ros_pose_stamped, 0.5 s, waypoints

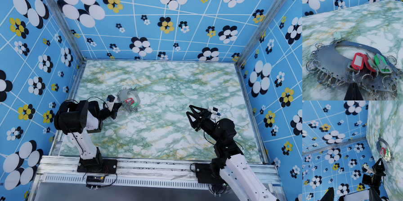R 244 -155 205, 73 68 -10, -24 12 -96, 46. L 355 233 34, 72 -61 -33, -64 -77 3, 1. Camera -115 12 918, 50 3 -87, 5 -100 -1
right_pose: {position: {x: 0.2439, y: -0.1547, z: 0.2053}, orientation: {x: -0.637, y: 0.378, z: -0.189, w: 0.645}}
right_gripper: {position: 0.0460}
left_pose: {position: {x: 0.3549, y: 0.2333, z: 0.0342}, orientation: {x: 0.772, y: -0.268, z: 0.539, w: 0.206}}
left_gripper: {position: 0.0013}

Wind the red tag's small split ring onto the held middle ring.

right_pose: {position: {x: 0.2437, y: -0.1545, z: 0.2051}, orientation: {x: -0.639, y: 0.378, z: -0.187, w: 0.643}}
right_gripper: {position: 0.0463}
left_pose: {position: {x: 0.3557, y: 0.2335, z: 0.0369}, orientation: {x: 0.769, y: -0.272, z: 0.542, w: 0.204}}
left_gripper: {position: 0.0098}
